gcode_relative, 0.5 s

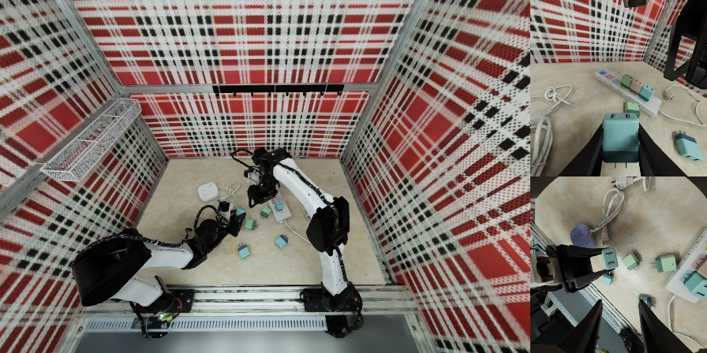R 309 -30 188, -15 38 -91, 56 -73 -39, 50. L 301 43 118, 79 -56 -25, -52 -83 20, 39. Camera -53 -67 796, 64 0 -77, -1 -100 -1

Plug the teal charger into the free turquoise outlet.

T1 G91 G1 X-4.4 Y2.2 Z2.4 A0.7 B0.7 C0.7 S50.5
T2 G91 G1 X-5.6 Y-12.6 Z3.7 A-1.4 B-3.8 C-3.4 S0.0
